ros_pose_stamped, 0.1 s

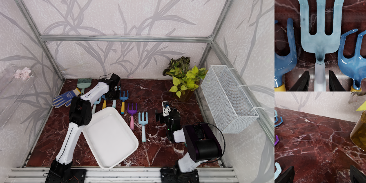R 377 -252 82, 92 16 -36, 21 -97 11, 94. L 516 99 25, 27 -2 -96, -1 -100 2, 35. Camera -135 -66 884, 64 -1 -77, 0 -100 1
right_pose: {position: {x: 0.3772, y: -0.2520, z: 0.0819}, orientation: {x: -0.815, y: -0.116, z: -0.567, w: 0.015}}
right_gripper: {position: 0.0938}
left_pose: {position: {x: 0.5163, y: 0.0995, z: 0.0246}, orientation: {x: 0.990, y: -0.004, z: 0.138, w: 0.010}}
left_gripper: {position: 0.0347}

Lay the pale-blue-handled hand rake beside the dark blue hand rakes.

right_pose: {position: {x: 0.3773, y: -0.2520, z: 0.0820}, orientation: {x: -0.815, y: -0.116, z: -0.567, w: 0.015}}
left_pose: {position: {x: 0.5146, y: 0.1002, z: 0.0317}, orientation: {x: 0.991, y: 0.000, z: 0.137, w: 0.009}}
left_gripper: {position: 0.0357}
